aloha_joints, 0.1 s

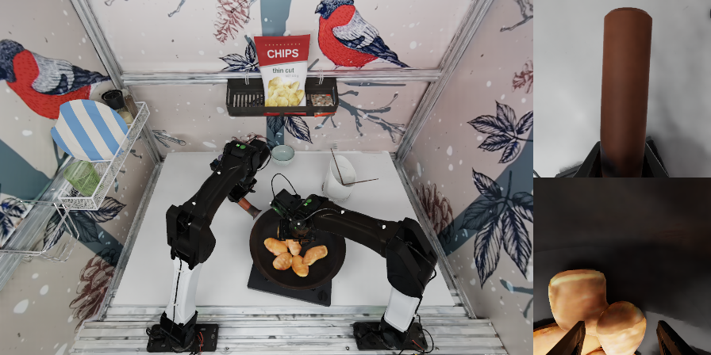R joints 48 105 82 -55 10 47, 284 -39 95, 25 4 -97, 1 -100 -4, 62. L joints -28 122 127 -92 -20 -81, 391 162 183, 19 29 -94, 80 -59 -2, 31. Camera -119 51 884, 64 0 -77, -1 -100 -1
[-0.491, 2.133, 2.210, -1.597, -0.356, -1.410, 0.35, 0.837, 1.833, 1.431, -0.954, 0.178, 0.816, 0.69]

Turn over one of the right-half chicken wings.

[-0.491, 2.133, 2.210, -1.597, -0.356, -1.410, 0.27, 0.826, 1.838, 1.401, -0.945, 0.208, 0.999, 0.69]
